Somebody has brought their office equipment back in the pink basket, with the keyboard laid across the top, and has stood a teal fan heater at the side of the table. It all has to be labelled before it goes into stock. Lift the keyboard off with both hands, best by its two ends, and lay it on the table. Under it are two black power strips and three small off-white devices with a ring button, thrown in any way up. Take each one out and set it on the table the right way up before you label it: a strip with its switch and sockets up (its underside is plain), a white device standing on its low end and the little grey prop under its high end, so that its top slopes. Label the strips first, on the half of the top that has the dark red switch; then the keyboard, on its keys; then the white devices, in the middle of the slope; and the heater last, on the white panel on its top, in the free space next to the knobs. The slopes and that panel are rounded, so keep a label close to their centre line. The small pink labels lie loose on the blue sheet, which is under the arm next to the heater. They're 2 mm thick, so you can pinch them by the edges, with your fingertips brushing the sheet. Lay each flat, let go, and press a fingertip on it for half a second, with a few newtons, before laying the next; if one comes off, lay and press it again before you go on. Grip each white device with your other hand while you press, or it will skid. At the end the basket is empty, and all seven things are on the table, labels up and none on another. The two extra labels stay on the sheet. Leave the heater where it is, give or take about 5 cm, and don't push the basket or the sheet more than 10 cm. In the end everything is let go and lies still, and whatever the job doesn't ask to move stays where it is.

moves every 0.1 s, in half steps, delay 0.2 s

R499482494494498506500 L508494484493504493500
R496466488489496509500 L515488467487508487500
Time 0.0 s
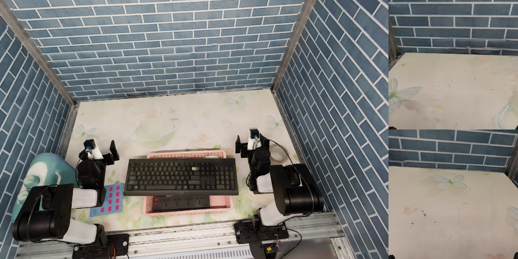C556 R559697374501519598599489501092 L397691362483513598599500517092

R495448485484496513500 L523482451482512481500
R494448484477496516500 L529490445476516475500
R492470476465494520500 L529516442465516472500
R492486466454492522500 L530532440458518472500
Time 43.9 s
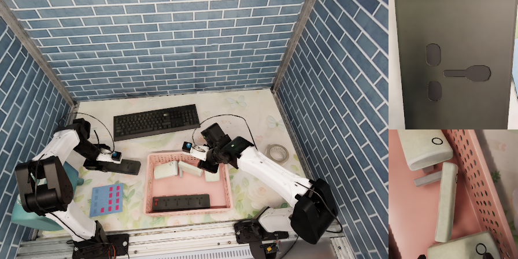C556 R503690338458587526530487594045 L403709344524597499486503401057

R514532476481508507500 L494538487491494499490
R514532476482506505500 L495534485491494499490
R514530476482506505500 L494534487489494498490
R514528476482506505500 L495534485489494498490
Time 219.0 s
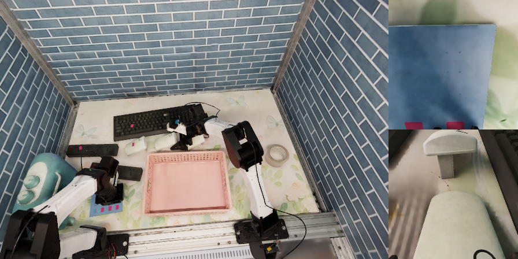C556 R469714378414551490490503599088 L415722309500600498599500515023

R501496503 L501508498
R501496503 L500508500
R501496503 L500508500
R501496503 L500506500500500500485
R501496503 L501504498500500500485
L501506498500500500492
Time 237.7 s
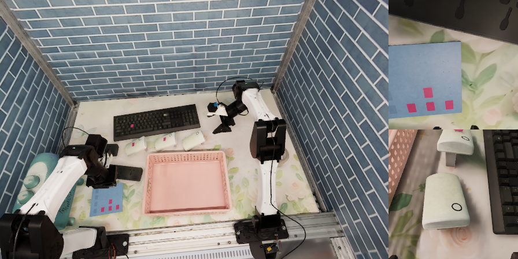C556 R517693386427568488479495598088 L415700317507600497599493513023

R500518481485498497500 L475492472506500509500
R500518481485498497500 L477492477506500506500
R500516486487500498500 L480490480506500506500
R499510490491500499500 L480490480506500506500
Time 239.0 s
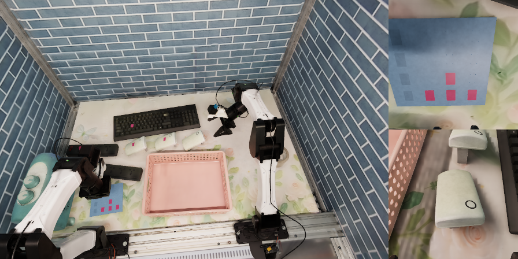C556 R517695383429568482478502597088 L409703309502600498599499515023

L495492497
L498496499
hold
L501498503
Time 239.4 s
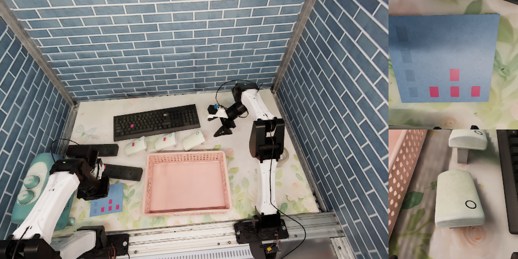C556 R517695383429568482478502597088 L408702308501600499599500515023

L499498504
L501498503
L501498503
L501498503
L501498503
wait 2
R481520500498496513500 L501528503
R461540498493492524500 L502558504
R462538496493492524500 L502558501
R453546491492490531500 L501566503
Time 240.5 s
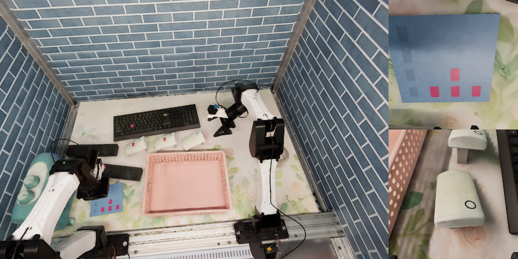C556 R516696383428567482477502597088 L408703308500600499599500515023

R449542490493488536500 L502572511
R452536492498492532500 L502580508
R455534492499494523500 L502576508
R462522492503498514500 L501548513
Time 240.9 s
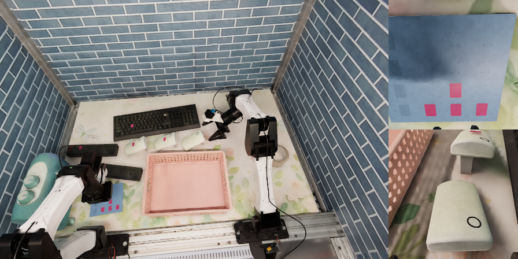C556 R510705382422557475472504596088 L408713307500600498599500515023

R467514495505500511500 L500528514
R478510497503502509500 L501514510
R481504500503502507500 L502512501
R483500501503502507500 L502512497
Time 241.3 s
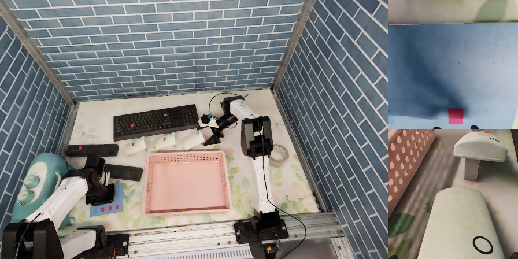C556 R505711380420553472469504595088 L408719308500600500599500515023

R482502498503502507500 L502512494
R484500495501502506500 L500512493
R488494497501502506500 L502514494
R493486500501502506500 L502514497
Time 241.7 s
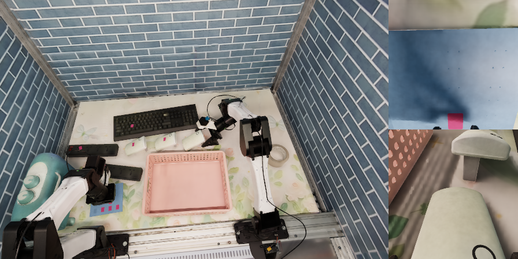C556 R503714380419552473469503595088 L408720309500600500599500515023

R496482499501502506500 L501516498
R496482499501502506500 L500518500
R496482499501502506500 L501512503
R497482498 L499508502
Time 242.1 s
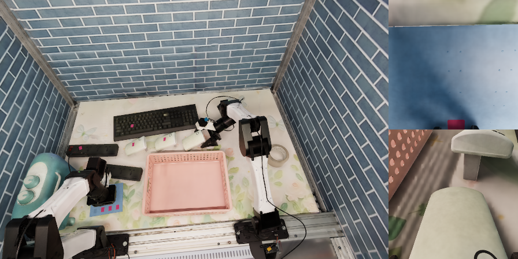C556 R502715380419552473469502595088 L408722308500600499599500515023

R498482499 L500508500
R499482502 L500508500
R499482502 L500508500
R501486503 L500508500
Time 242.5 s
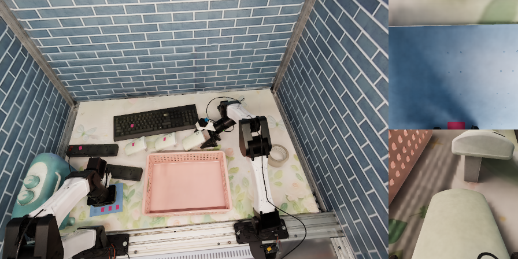C556 R502715379418551473470503595088 L408722308500600499599500515023

R500494500 L500508500
L500508500
R501506498 L500508500
R500506500 L500508500
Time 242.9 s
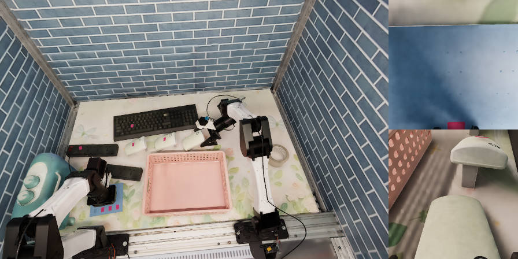C556 R501712380418551474470501595088 L408722308500600499599500515023

R500504500 L500508500
R502504501 L500508500
R500504500 L500508500
L500508500
L500508500
L500508500
R500504500 L501506498500498500485
R502504501 L501502498500498500485
L501504498500498500491
L502504497
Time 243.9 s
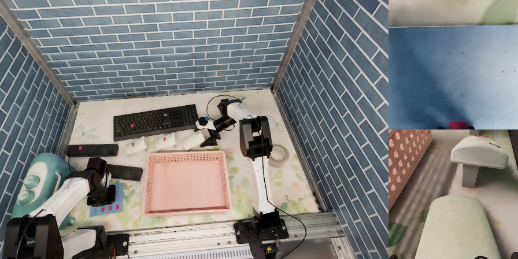C556 R501712380418551474470501595088 L408722308500600499599500515014

L502504497
L502504497
R500504500500500500470 L501490498
R500504500500500500470 L500476500
R500504500500500500484 L503446502
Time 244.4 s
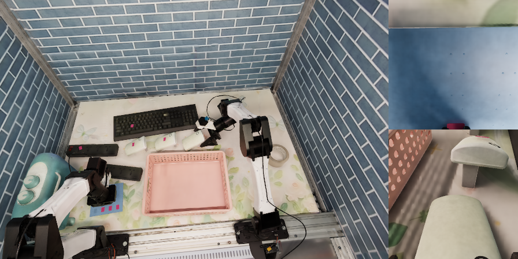C556 R501712380418551474470501595081 L408722308500600499599500516011

R502502501500500500493 L504416508
R500504500500500500493 L508394513
R500504500500500500493 L507414504
L516424501496500495500
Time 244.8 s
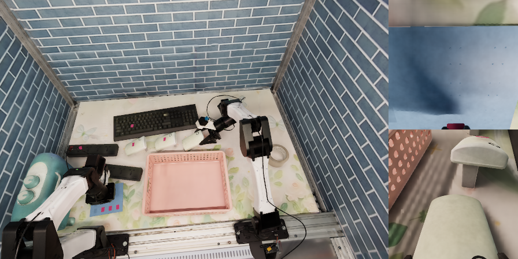C556 R501712380418550474470501595065 L408716310500600500599500516011

L525426502494500494500
L537412517498500489500
L532428516499498490500
L537434517498498489500
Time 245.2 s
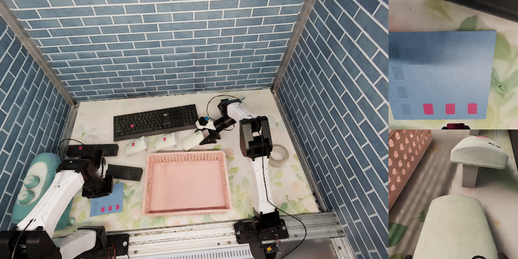C556 R501712380418550474470501595065 L410704312500600502599500515011

L544436517496498488500
L552426530498498484500
L543436526500498486500
L549448527500496486500
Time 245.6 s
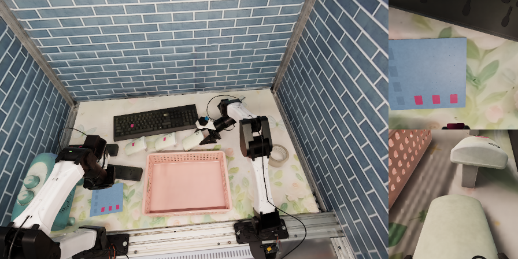C556 R501712380418550474470501595065 L415695317504600503599496514011

L557458530498498484500
L570458543501498484500
L556464539502498487500
L558470543503496485500
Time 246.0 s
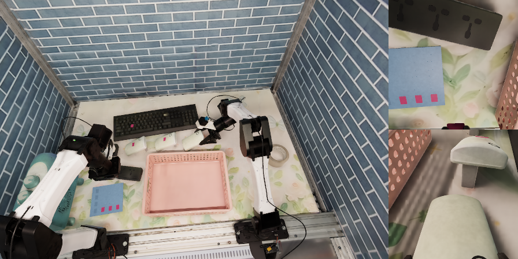C556 R501712380418550474470500595065 L423688323509600503599491514011

L562476548503496485500
L574478558504498483500
L562480548504498486500
L562484551505498484500
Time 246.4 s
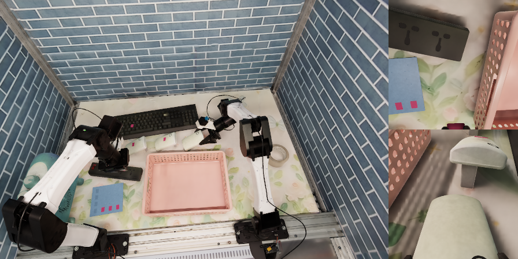C556 R501712380418550474470500595065 L431686330513599503598487514011

L566488556507498483500
L576490567507498483500
L565490557508498484500
L565490557508498484500
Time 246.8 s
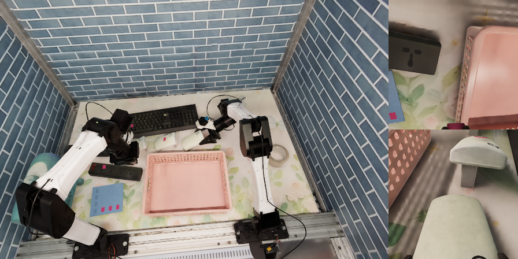C556 R501712380418550474470500595065 L440686337517598503597482514011

L569490560509498482500
L579492569509500482500
L567492558508500484500
L566492556507500483500
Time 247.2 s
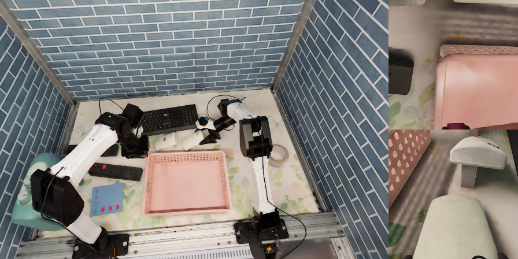C556 R501712380417550474470500595065 L449688345522597505596478514011

L569490560507500483500
L579492569508500481500
L568492557507500483500
L566494553507500483500
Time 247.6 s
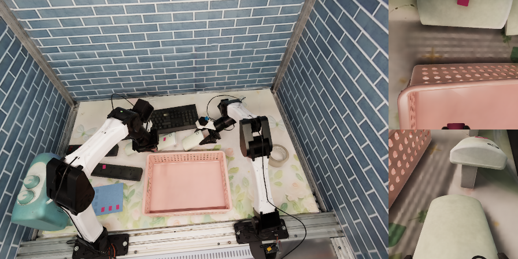C556 R501712380417550474470500595065 L458689353527596507595473514011

L568492557507500483500
L577492565508502481500
L569492555507502483500
L560494547505502484500
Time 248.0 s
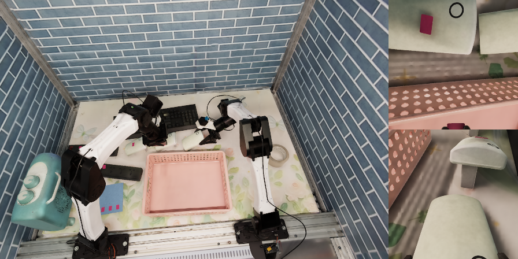C556 R501712380417550474470500595065 L467691361531595509594468513011

L553490540504500486500
L550488540506502487500
L545490534506502487500
L537490527505502489500
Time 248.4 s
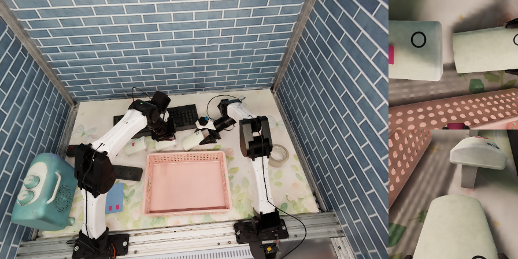C556 R501712380417550474470500595065 L474693367535593510592464513011

L533490522502502489500
L532488524504502491500
L530490520504502491500
L528492516501502491500
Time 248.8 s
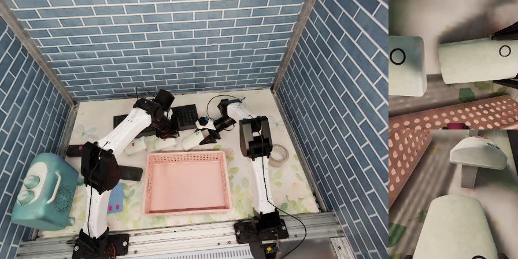C556 R501712380417550474470500595065 L478693371537592511591461512011

L528492516501502491500
L526490515501502491500
L519490508500502493500
L515490503502504494500
